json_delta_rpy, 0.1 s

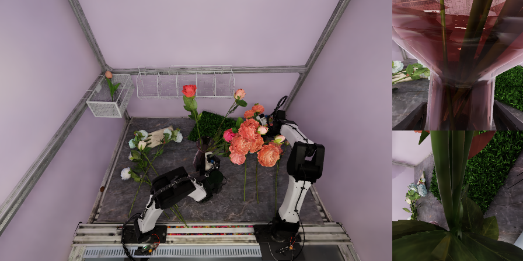R 496 -253 126, 38 71 -60, 5 -66 -75, 2. L 337 19 126, 97 25 -1, 25 -97 -4, 80. Camera -121 60 878, 65 0 -76, 0 -100 -1

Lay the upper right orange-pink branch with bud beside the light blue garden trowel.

{"right": {"position": {"x": 2.4, "y": 1.2, "z": -13.8}, "rotation": {"roll": -0.5, "pitch": 2.2, "yaw": 0.4}, "grip": 0.00}, "left": {"grip": 0.42}}
